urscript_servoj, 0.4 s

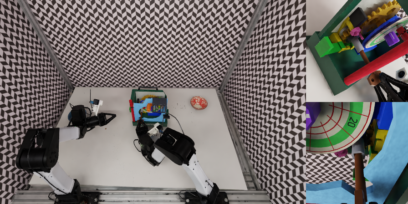R joints 52 129 49 78 39 85, 384 21 84, 97 23 -5, -2 -13 -99, 18. L joints 2 99 43 29 59 -21, 396 176 134, 49 -84 -25, -52 -50 69, 23. Camera -109 -52 870, 64 0 -77, 0 -100 0
servoj([0.9115, 2.2591, 0.8549, 1.3664, 0.6839, 1.4792]) # right
rq_move(205) # right
servoj([0.0387, 1.7286, 0.7486, 0.5043, 1.0259, -0.3683]) # left
rq_move(191) # left

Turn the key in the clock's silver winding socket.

servoj([0.8938, 2.2579, 0.8415, 1.3770, 0.6472, 1.4899]) # right
rq_move(98) # right
rq_move(188) # left
